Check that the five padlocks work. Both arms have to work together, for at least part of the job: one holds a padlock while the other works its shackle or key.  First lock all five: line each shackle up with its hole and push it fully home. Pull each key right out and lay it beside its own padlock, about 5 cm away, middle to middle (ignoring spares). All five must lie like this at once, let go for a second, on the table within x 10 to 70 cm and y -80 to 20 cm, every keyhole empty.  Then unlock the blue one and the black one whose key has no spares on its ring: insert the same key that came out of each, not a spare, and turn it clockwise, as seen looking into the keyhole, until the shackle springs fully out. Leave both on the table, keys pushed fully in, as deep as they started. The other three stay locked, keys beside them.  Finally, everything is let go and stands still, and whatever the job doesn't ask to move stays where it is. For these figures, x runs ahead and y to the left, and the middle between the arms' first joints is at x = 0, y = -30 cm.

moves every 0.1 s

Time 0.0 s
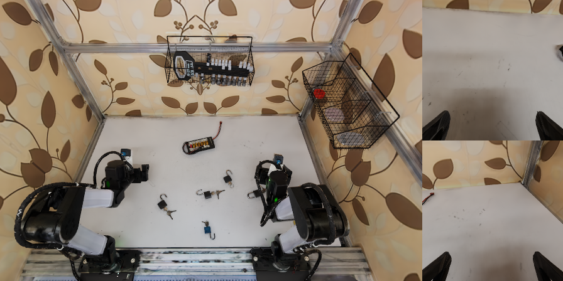C551 R564700375517528595598500482092 L416708379506554584600493498093

R496500506498499500461 L506499502500505502460
R492501513497497500461 L512499504500510505460
R478499532492493500479 L531496508502525512460
R465495550488489500500 L550492513504539519479
R451493559482486500500 L566487514509552523488
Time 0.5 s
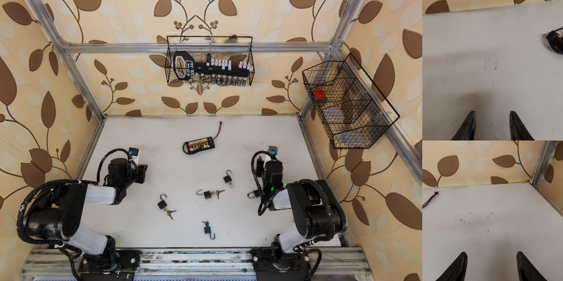C551 R557698386512533594599499488054 L424708381518556581597504476034

R444497555476484499500 L573484512512558525500
R439502540470483498500 L574485503516561525500
R437505527467482497500 L575486497519563524500
R442516496465482496500 L574484490523563521500
R448528471464482495500 L572483486526563519500
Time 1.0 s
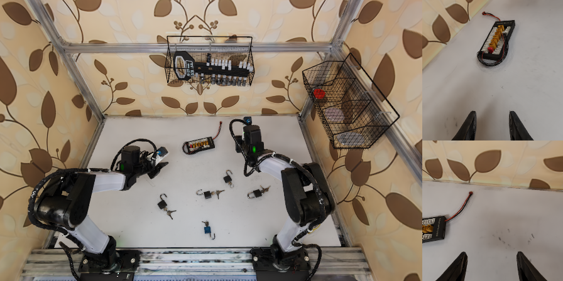C551 R535690404495553585600496508054 L447704384552554567560533427033

R458543442463482494500 L570479480530562515500
R465547430464483494500 L568477476533562511500
R472540424468484494500 L558479475530555507500
R476532421471484495500 L549482475527548503500
R484527430476487496500 L531487479518534501500
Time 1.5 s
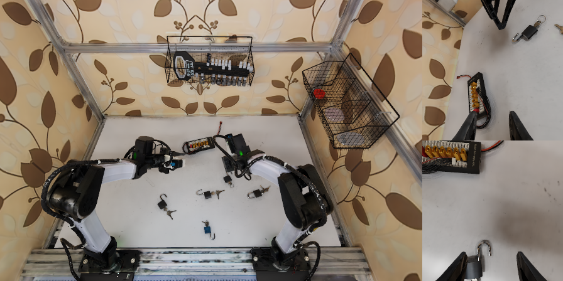C551 R520706379485584552594496534054 L471697379581545536495568427033

R490525443480490497500 L519492483511523499500
R496520463487494498500 L510495488505514498500
R499514477492497499500 L508496492502509498500
R499507487496499500500 L507496494500507498500
R498502492 L506496495500506498500
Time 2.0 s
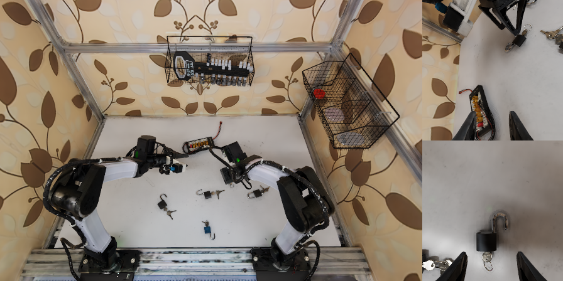C551 R519712369485590540592498540054 L473696377585543529486573433033

R497501494 L505496496499505498500
R498500494 L503498496499503498500
R498500494 L502499497
R498500494
R498500495
